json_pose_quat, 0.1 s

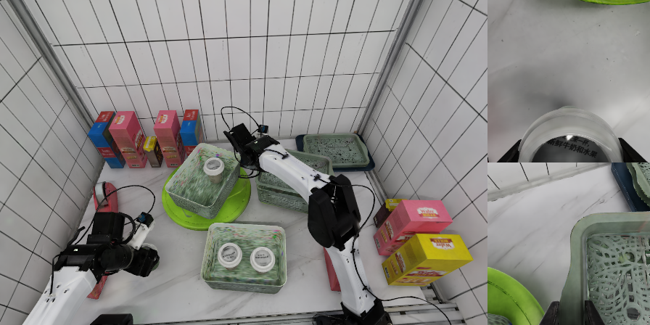R 494 -93 146, 61 -22 -76, -34 -94 1, 22. L 201 269 96, 37 -16 -92, -40 -92 0, 70. Camera -94 -15 818, 66 -2 -75, -6 -100 -2
{"right": {"position": [0.494, -0.093, 0.146], "rotation": [0.063, 0.925, -0.160, 0.338], "gripper": 0.022}, "left": {"position": [0.201, 0.269, 0.096], "rotation": [0.042, 0.958, -0.201, 0.200], "gripper": 0.070}}

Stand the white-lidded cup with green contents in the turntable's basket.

{"right": {"position": [0.498, -0.094, 0.140], "rotation": [0.067, 0.928, -0.158, 0.331], "gripper": 0.000}, "left": {"position": [0.214, 0.257, 0.142], "rotation": [0.043, 0.958, -0.188, 0.211], "gripper": 0.060}}
